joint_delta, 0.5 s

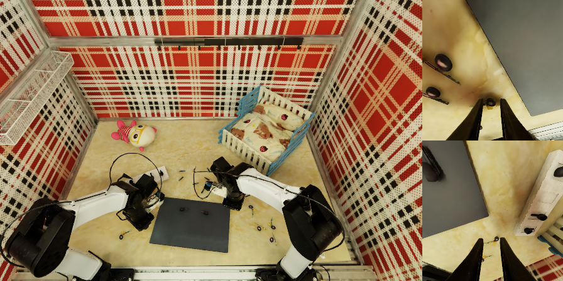R joints 37 95 63 -53 10 -33, 258 -148 66, 16 -9 -98, 92 -35 18, 26. L joints -28 86 41 -47 0 11, 188 209 14, -3 2 -100, -63 -78 0, 26. Camera -118 -56 885, 64 0 -77, 0 -100 0

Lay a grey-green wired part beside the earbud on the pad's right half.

R310492439507404366501 L498507494528499508501
